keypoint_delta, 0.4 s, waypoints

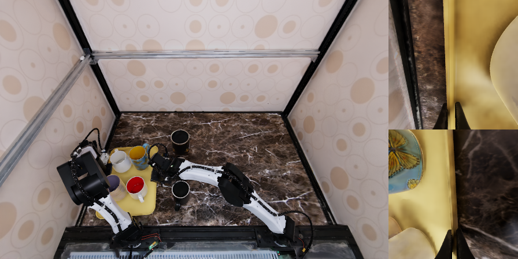R -188 861 388, -49 85 20, 87 49 2, 7. L -454 863 394, -9 100 3, 99 9 10, 8. Camera 880, 0 77 64, 100 -1 0

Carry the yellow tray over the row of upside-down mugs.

R501500496479488510537516511 L499499499533503503471498498
